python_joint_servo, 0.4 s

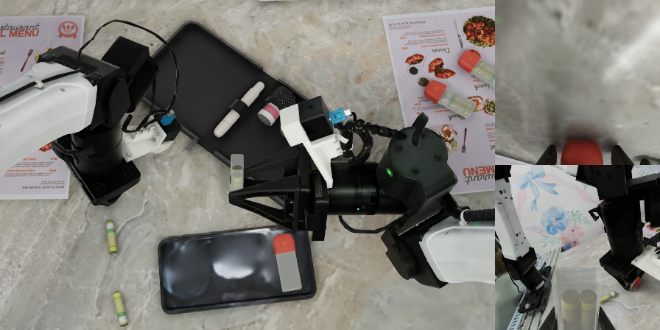R joints 30 99 28 70 -60 25, 235 -2 179, 0 100 -1, 90 -1 -44, 25. L joints -24 115 74 -58 -6 30, 294 193 15, -12 16 -98, -82 -58 0, 41. Camera 3 -4 850, 36 0 -93, 0 -100 0
right.servo_j([0.532, 1.719, 0.484, 1.221, -1.043, 0.438])
right.gripper.move(0.025)
left.servo_j([-0.417, 1.999, 1.287, -1.019, -0.111, 0.521])
left.gripper.move(0.041)

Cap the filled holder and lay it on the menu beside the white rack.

right.gripper.move(0.000)
left.servo_j([-0.412, 1.965, 1.319, -1.080, -0.100, 0.517])
left.gripper.move(0.000)
